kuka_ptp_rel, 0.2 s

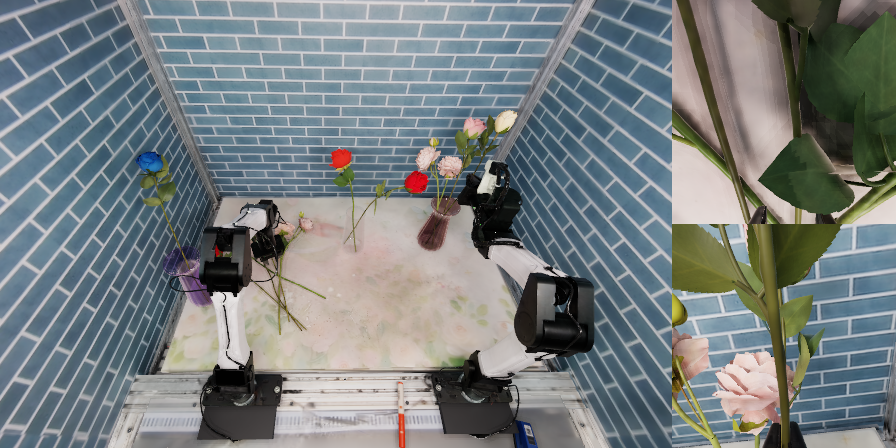R joints -7 91 61 32 -6 7, 505 -356 335, 100 -3 3, -3 -99 -11, 4. L joints -2 125 93 -59 0 -27, 407 287 31, -2 0 -100, 42 -91 0, 26. Camera -145 73 876, 65 -2 -76, -1 -100 1

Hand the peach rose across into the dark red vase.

R: PTP_REL {A1 -0.79, A2 1.96, A3 -4.17, A4 7.46, A5 -0.57, A6 1.87}
R: GRIP(0.0)
L: PTP_REL {A1 0.00, A2 0.25, A3 -0.59, A4 0.88, A5 0.00, A6 0.00}
L: GRIP(25.6)
